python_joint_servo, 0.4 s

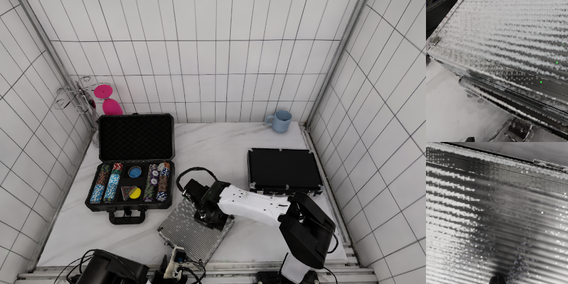R joints 55 95 64 -52 0 80, 178 -48 79, 7 8 -99, -42 -90 -10, 0. L joints -108 117 52 -65 -51 -109, 72 90 32, 86 14 -49, -8 -91 -41, 29. Camera -126 -59 881, 65 -1 -76, -1 -100 -1
right.servo_j([0.964, 1.658, 1.124, -0.916, -0.007, 1.394])
right.gripper.move(0.000)
left.servo_j([-1.878, 2.037, 0.900, -1.140, -0.898, -1.906])
left.gripper.move(0.029)

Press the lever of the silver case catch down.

right.servo_j([0.963, 1.705, 1.083, -0.923, -0.014, 1.382])
left.servo_j([-1.877, 2.020, 0.895, -1.125, -0.911, -1.896])
left.gripper.move(0.028)
